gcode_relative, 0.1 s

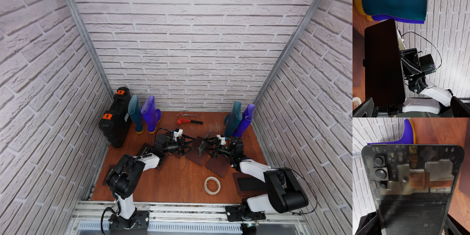R 345 -135 160, 53 81 -26, -28 -12 -95, 73. L 322 -46 214, 9 -100 0, 1 0 100, 93. Camera -78 74 936, 64 -4 -77, -6 -100 1

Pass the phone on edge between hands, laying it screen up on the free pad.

T1 G91 G1 X-0.8 Y-0.1 Z1.0 A0.8 B-0.5 C0.3 S60.2
T2 G91 G1 X0.1 Y-0.4 Z-0.2 A0.0 B0.0 C0.0 S93.8
